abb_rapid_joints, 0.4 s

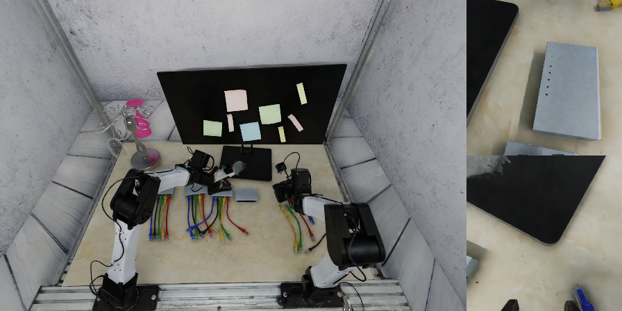R joints 4 90 38 10 -12 -14, 394 -244 77, 71 26 -65, 37 -93 4, 29. L joints -28 126 84 -13 42 41, 408 -29 58, 8 -78 -61, -99 -12 2, 14. Camera -146 -47 877, 67 -1 -74, -1 -100 -1
T_ROB_R: MoveAbsJ [3.9,90.2,38.1,9.6,-12.4,-14.1], vmax, fine, tool0;
T_ROB_R: g_MoveTo 29.3;
T_ROB_L: MoveAbsJ [-27.6,126.2,84.4,-12.8,41.6,40.8], vmax, fine, tool0;
T_ROB_L: g_MoveTo 14.2;

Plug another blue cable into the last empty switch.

T_ROB_R: MoveAbsJ [-7.8,95.7,42.9,-0.4,-32.0,-34.5], vmax, fine, tool0;
T_ROB_R: g_MoveTo 30.5;
T_ROB_L: MoveAbsJ [-28.1,125.7,83.3,-11.3,39.3,39.2], vmax, fine, tool0;
